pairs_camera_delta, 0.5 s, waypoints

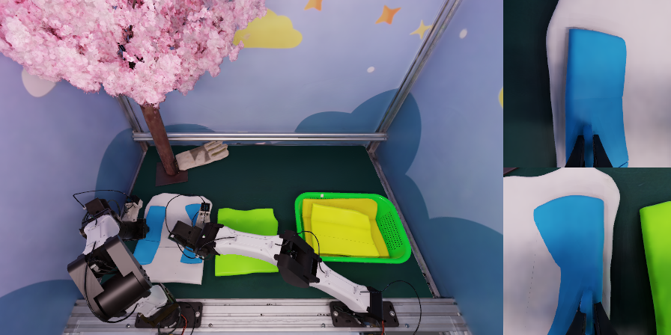R -190 241 883, -24 5 97, 96 15 23, 9. L -387 227 862, 16 24 96, 98 -14 -13, 9. Camera 879, 1 -64 -77

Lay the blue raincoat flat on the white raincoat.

R: position x=+2 y=-10 z=+1 rotation rx=+3.7 ry=+2.1 rz=+2.1 grip=+18 | L: position x=-11 y=-3 z=+19 rotation rx=+4.7 ry=-3.0 rz=+5.0 grip=+19
